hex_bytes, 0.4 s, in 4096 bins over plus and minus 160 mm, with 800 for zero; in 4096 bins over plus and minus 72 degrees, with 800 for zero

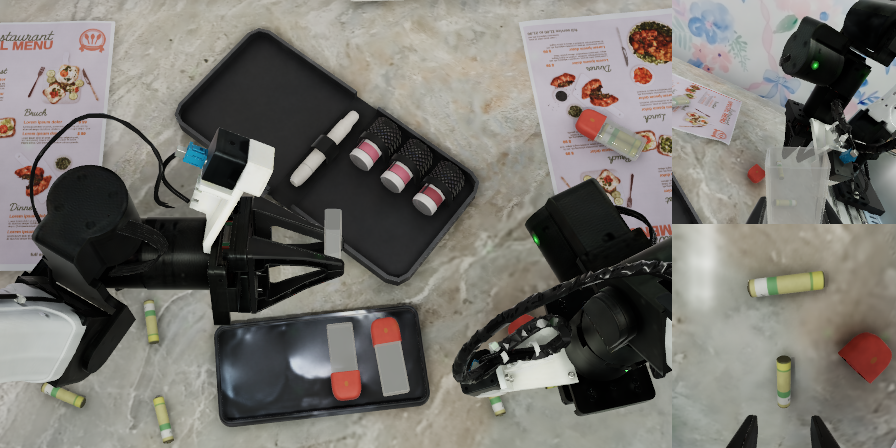R 216 787 164, 0 100 -1, -21 1 98, 29. L -5 672 232, 100 1 -1, -1 -44 -90, 25. Camera 850, 0 93 36, 100 0 0

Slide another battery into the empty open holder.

8058048648037FF800B327FD803800800800800FFF
